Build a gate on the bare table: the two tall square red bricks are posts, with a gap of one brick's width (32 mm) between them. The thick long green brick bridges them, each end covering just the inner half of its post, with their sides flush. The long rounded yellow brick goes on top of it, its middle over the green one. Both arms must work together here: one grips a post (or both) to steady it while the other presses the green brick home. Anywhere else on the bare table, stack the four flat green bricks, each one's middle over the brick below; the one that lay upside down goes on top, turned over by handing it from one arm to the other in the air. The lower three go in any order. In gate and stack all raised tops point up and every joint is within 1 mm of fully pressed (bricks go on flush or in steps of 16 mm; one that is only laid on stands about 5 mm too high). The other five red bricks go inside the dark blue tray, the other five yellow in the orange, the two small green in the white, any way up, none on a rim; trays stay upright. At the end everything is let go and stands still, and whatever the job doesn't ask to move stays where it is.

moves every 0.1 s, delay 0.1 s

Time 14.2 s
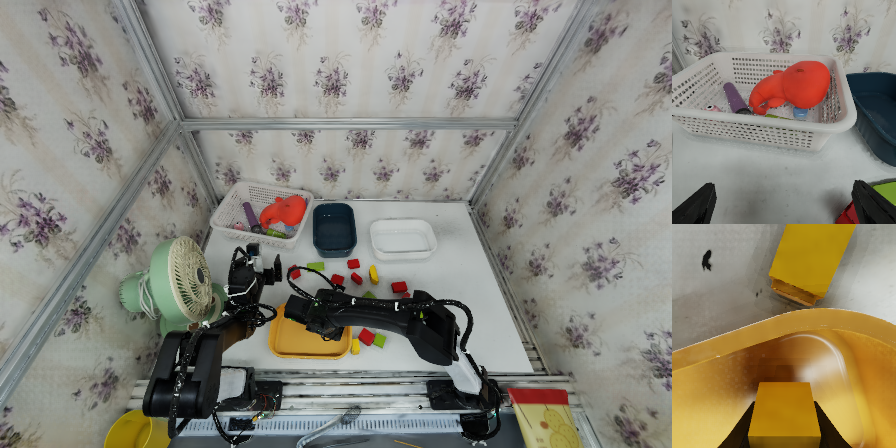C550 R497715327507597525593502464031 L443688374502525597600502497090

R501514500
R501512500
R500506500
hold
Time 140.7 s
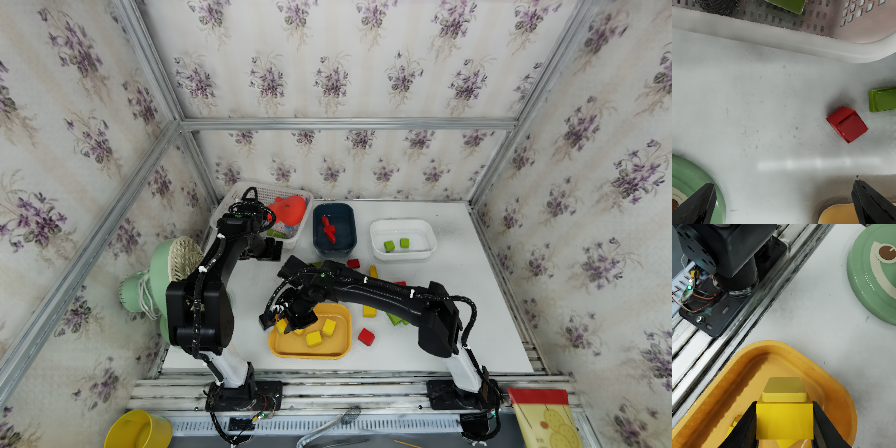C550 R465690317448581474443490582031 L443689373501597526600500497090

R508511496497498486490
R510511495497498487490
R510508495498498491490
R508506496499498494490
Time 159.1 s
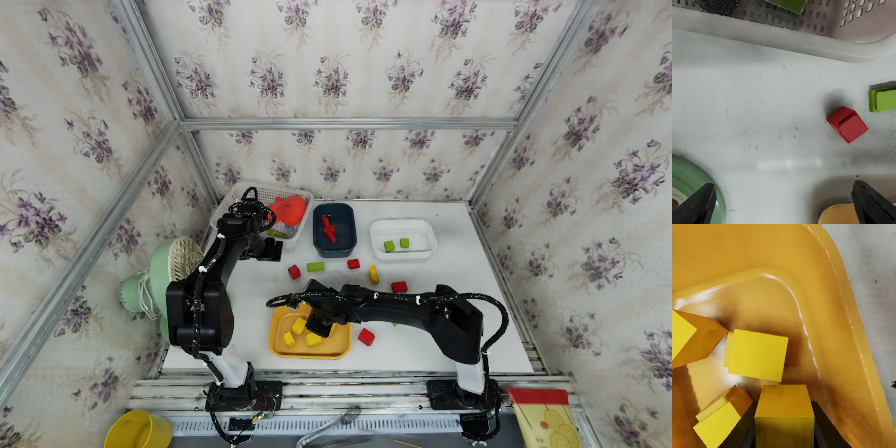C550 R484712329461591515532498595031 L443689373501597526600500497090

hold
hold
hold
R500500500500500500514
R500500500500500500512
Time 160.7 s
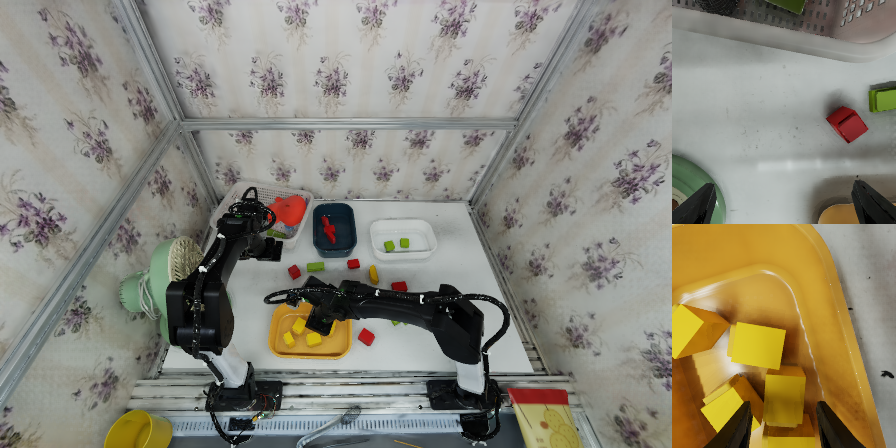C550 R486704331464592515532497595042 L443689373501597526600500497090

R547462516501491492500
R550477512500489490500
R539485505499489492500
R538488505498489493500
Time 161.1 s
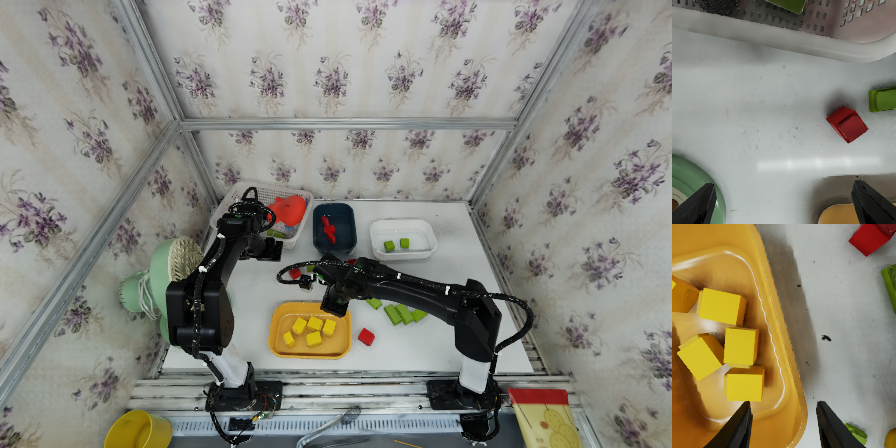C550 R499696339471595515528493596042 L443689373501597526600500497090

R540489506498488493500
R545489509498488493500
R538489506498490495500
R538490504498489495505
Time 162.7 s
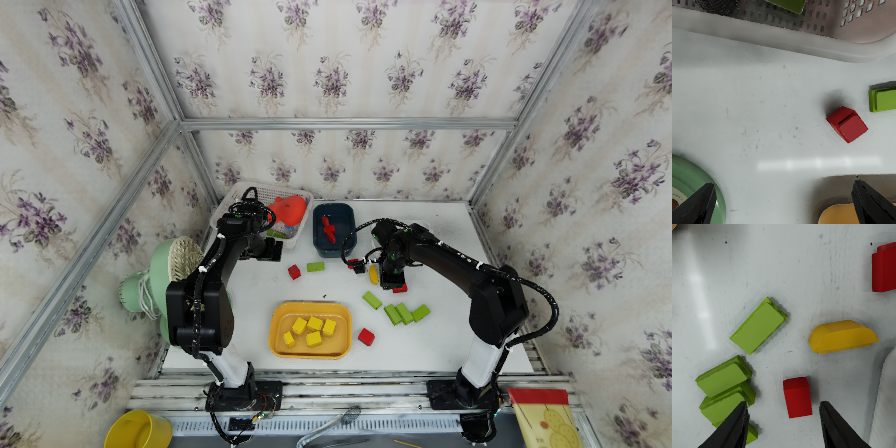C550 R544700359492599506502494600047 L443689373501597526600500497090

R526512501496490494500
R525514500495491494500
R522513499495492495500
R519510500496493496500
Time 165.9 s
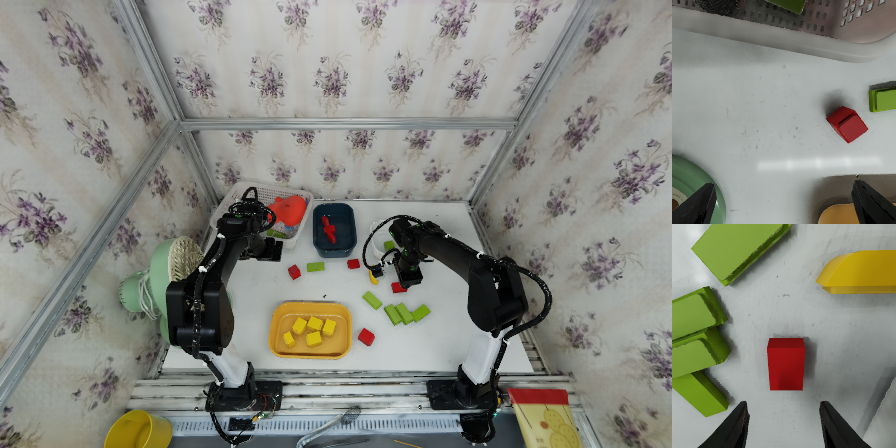C550 R558707362500600500488501599047 L443689373501597526600500497090

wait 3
R500508500
R500516500
R500524500
R501529498
R501528499500499500500
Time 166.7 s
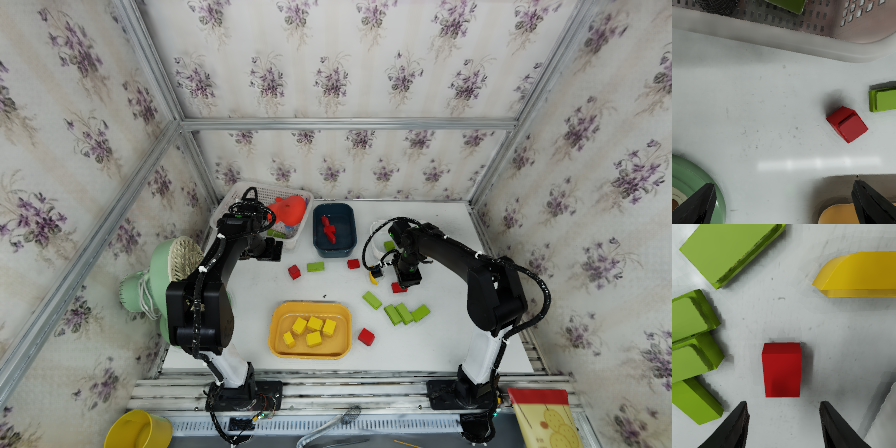C550 R558711362500600500488500599047 L443689373501597526600500497090

R500523500
R500519501
R500515501
R501514499
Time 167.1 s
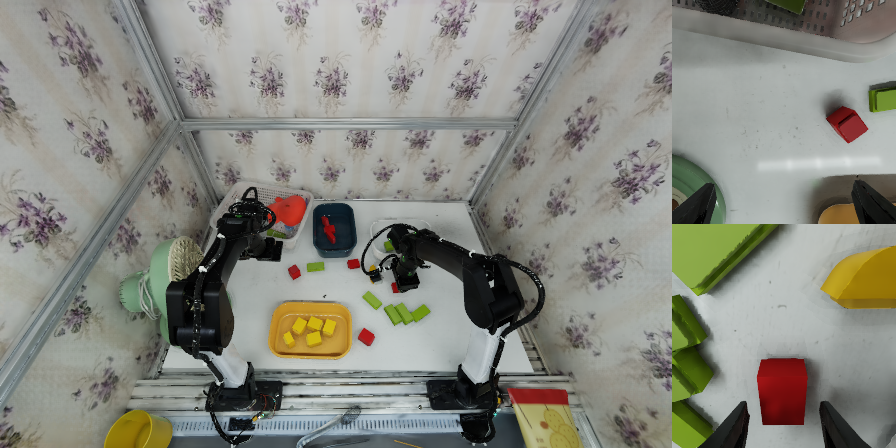C550 R557716362500600501488499599047 L443689373501597526600500497090

R502514498
R502515497
R502516496
R502515496
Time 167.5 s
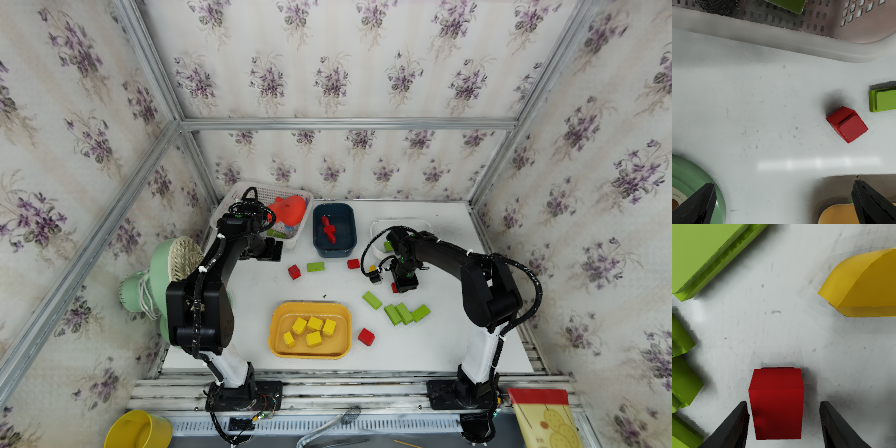C550 R557718363500600502488498599047 L443689373501597526600500497090

R503511496
R502509497
R502507496
R503507496
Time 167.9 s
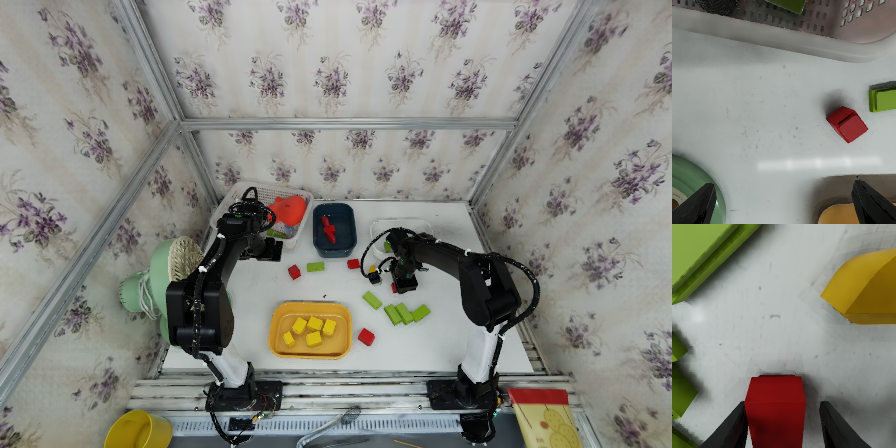C550 R557719363499600502488498599047 L443689373501597526600500497090

R503507495
R503507495
R503506496
R502504498
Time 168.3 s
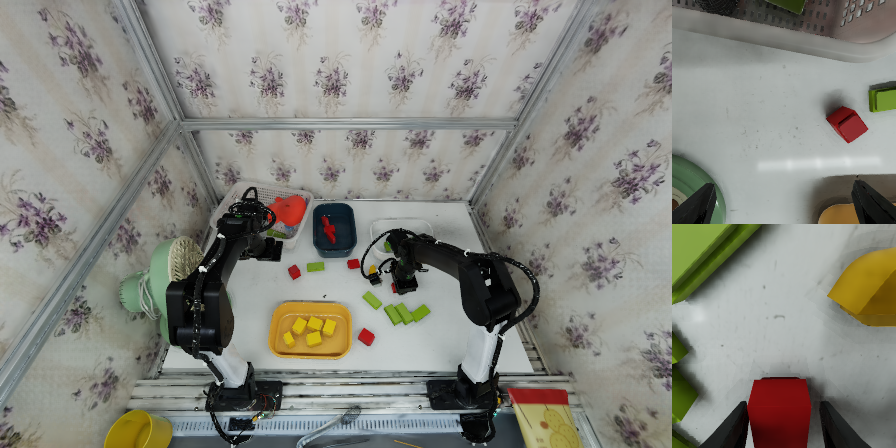C550 R558721362500600501487499599047 L443689373501597526600500497090

hold
hold
hold
hold
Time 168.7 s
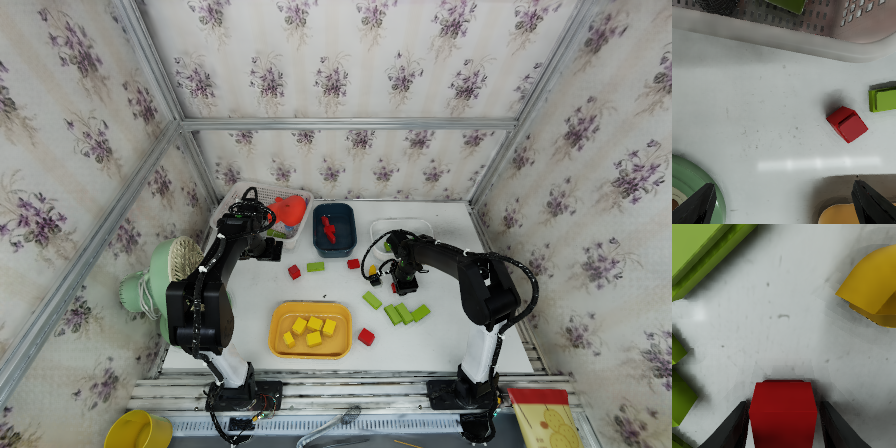C550 R558721362500600501487499599047 L443689373501597526600500497090

R500500499500500499460
R500500499500500500460
R500500499500500500470
R500499500500500500470
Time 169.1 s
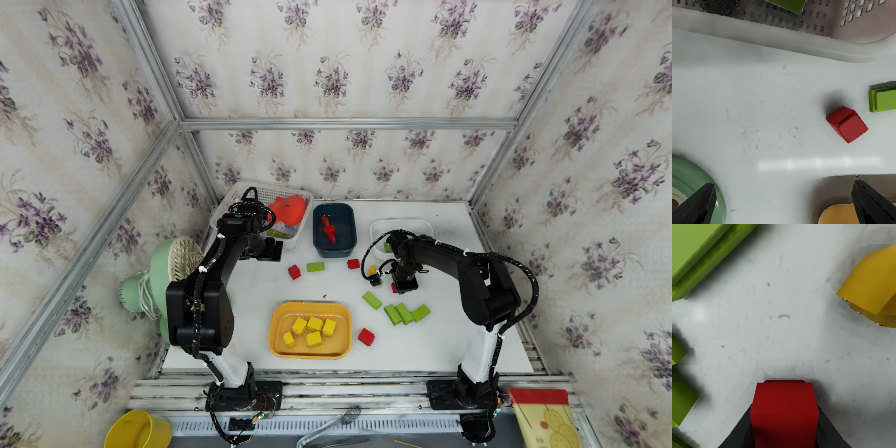C550 R558721362500600501487499599031 L443689373501597526600500497090

R500499500500500500470
R500495500
R499490501
R493475508502504501490
R488460517504508501490
R477447532509515504490
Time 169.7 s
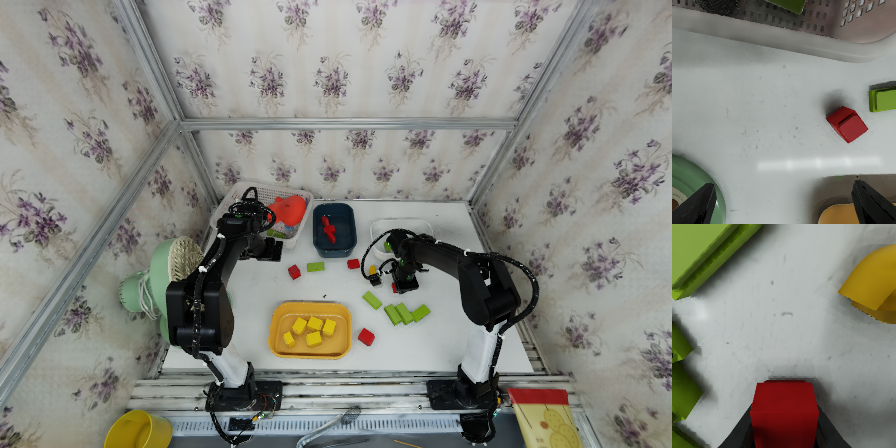C550 R557717364500600501489499599031 L443689373501597526600500497090

R470444539511521505490
R466452536510524507490
R466461533508526507490
R470471529506526508490
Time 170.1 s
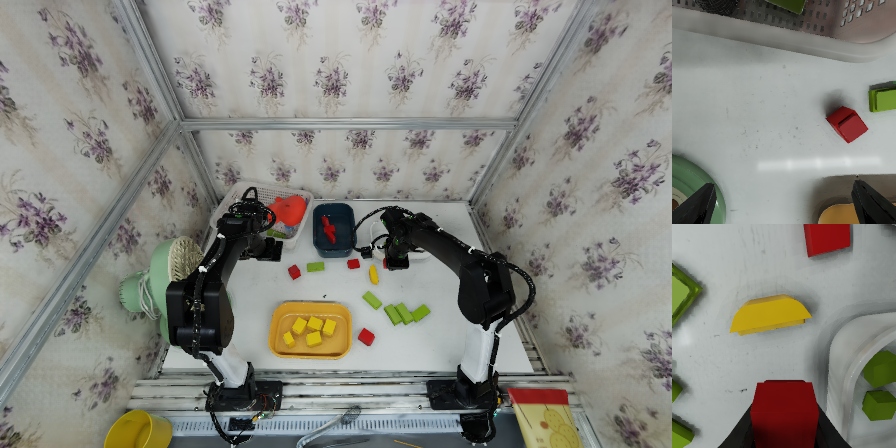C550 R546701377493599515508485599031 L443689373501597526600500497090

R471476529506526508490
R478482522506522507490
R476485523506522508490
R472487526508522510490
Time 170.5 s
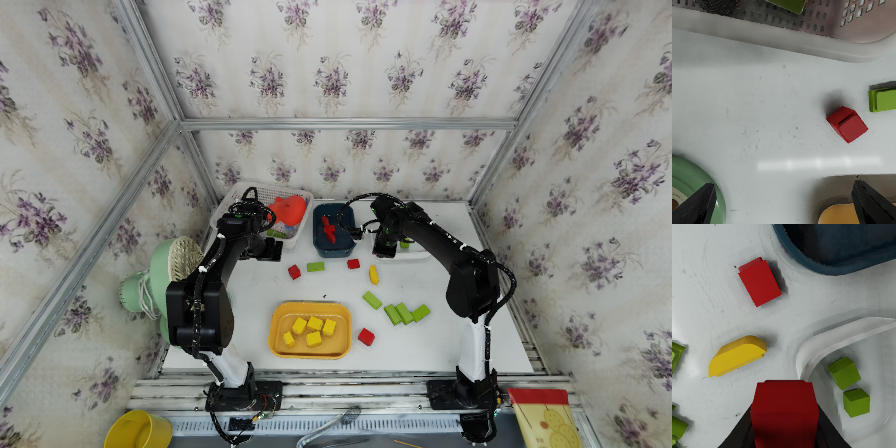C550 R539696384490597521529483594031 L443689373501597526600500497090

R475488526508519509490
R472490528509520510490
R468490532510521512490
R472489529510518511490
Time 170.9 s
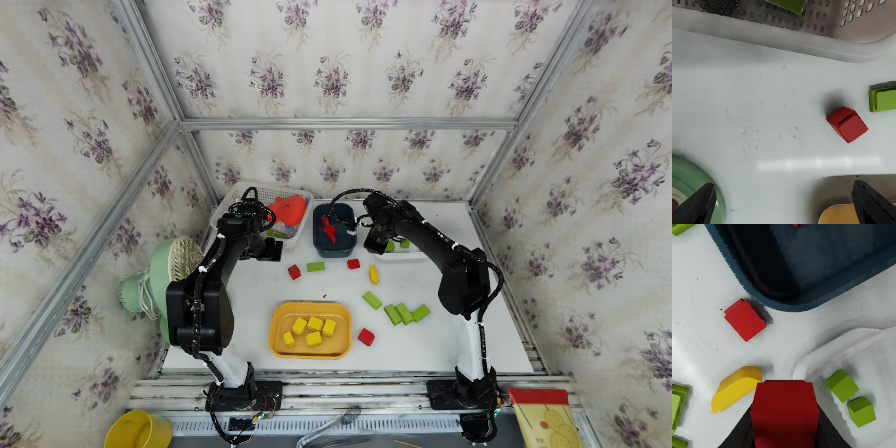C550 R531696390486595527546482587031 L443689373501597526600500497090

R468490531510519513490
R465489532510521516490
R471488530510517513490
R467490530510518515490
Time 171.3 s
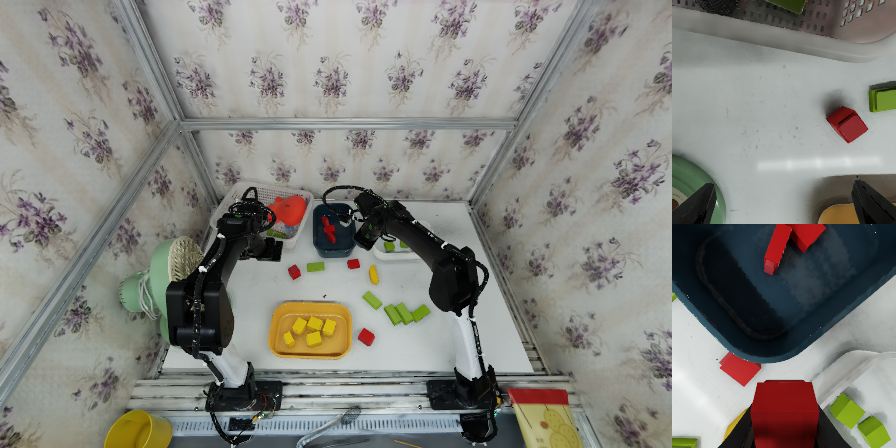C550 R523697396481592534561484578031 L443689373501597526600500497090

R464490531510520517490
R459490534511522520490
R460490532510521520490
R465489528510518518490
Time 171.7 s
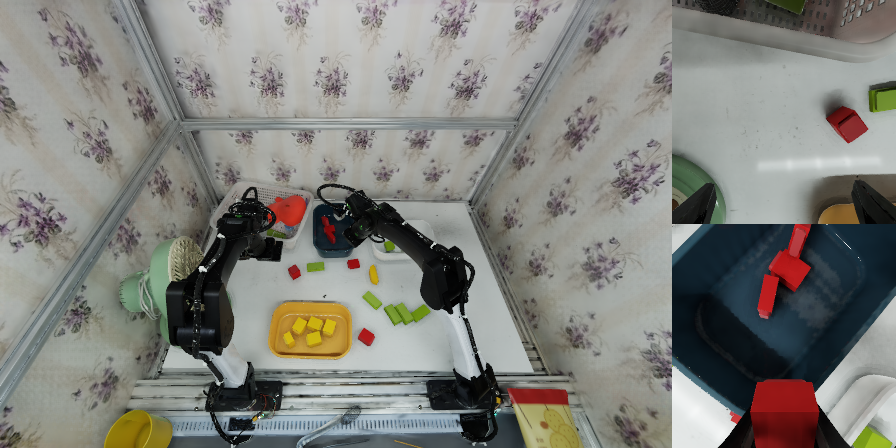C550 R513699402476588540574490566031 L443689373501597526600500497090

R470486526509516517490
R475484524509514515490
R477483523509513514490
R480484520509511512490
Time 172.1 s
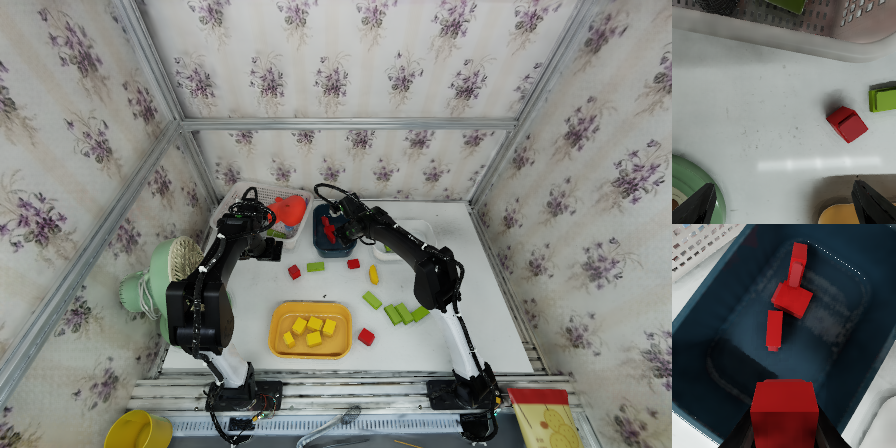C550 R507700405472585545582497557031 L443689373501597526600500497090

R481485519508509511490
R483485517508508509490
R484486517507508509490
R484486516507507509490
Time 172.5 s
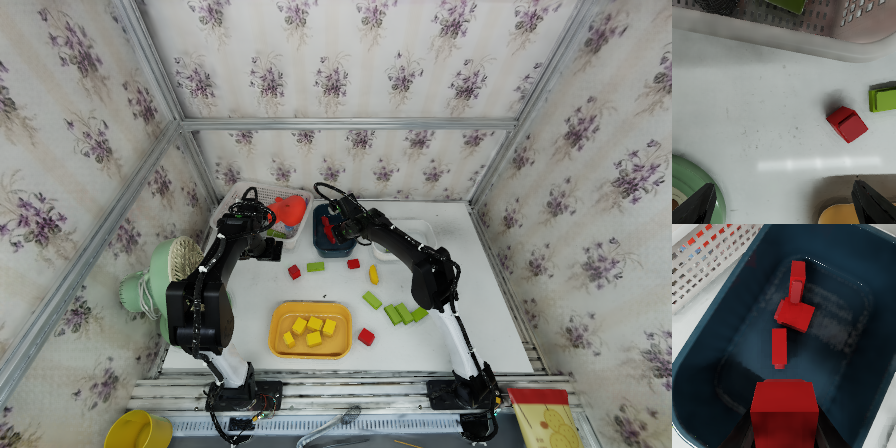C550 R504701407470583548585501552031 L443689373501597526600500497090

R484485516507507509490
R486484515508506507490
R488483514508505506490
R490483512507504505490
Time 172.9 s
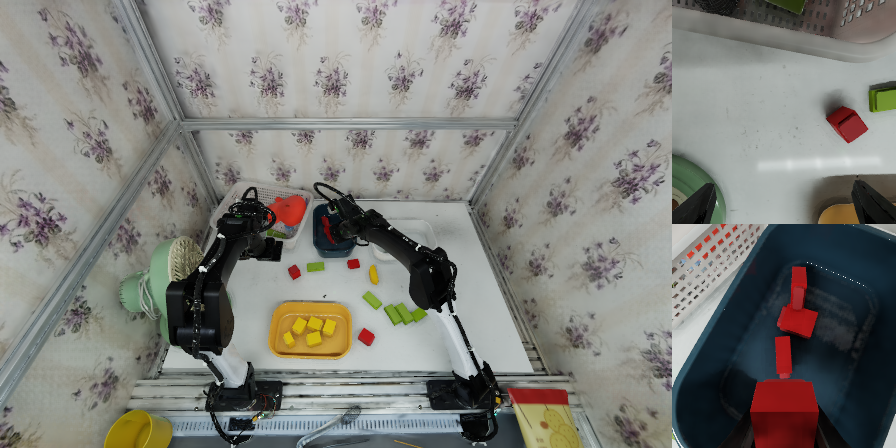C550 R503701408469581549587503549031 L443689373501597526600500497090

R491483512507503505490
R492484512507503504490
R492484512507503504490
R493486510506502504490
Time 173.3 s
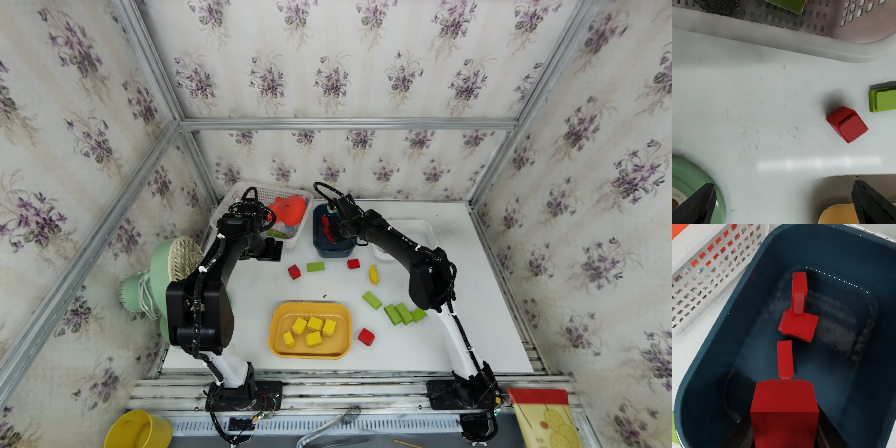C550 R502699410468579552588504548031 L443689373501597526600500497090

R495491507504502503490
R498496504
R500498502
hold
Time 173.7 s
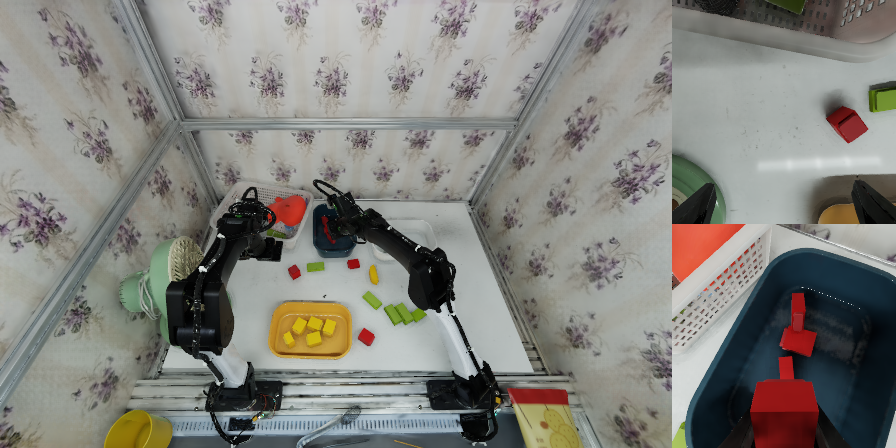C550 R500697411467576555588504546031 L443689373501597526600500497090

hold
R501502499
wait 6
R501511499499500498490
R501520499498501496490
R501528499498501496490
R500532499498501496490
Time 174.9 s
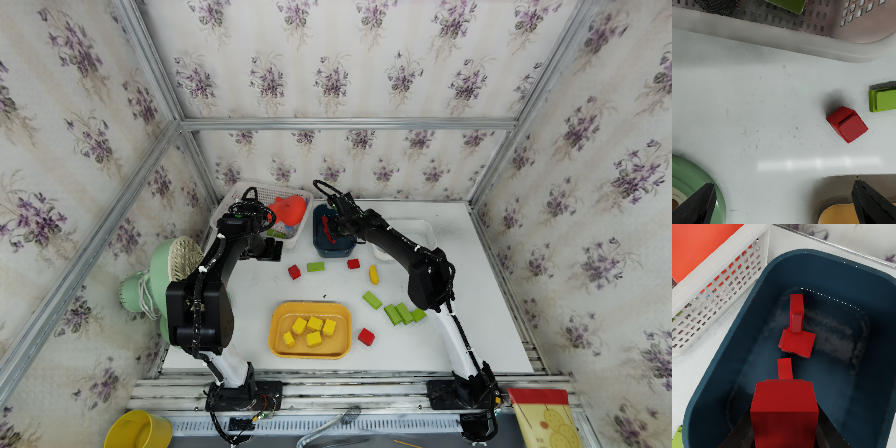C550 R500700412469577555589503546031 L443689373501597526600500497090

R500529498499500497490
R499522500
R499516501
R499512502
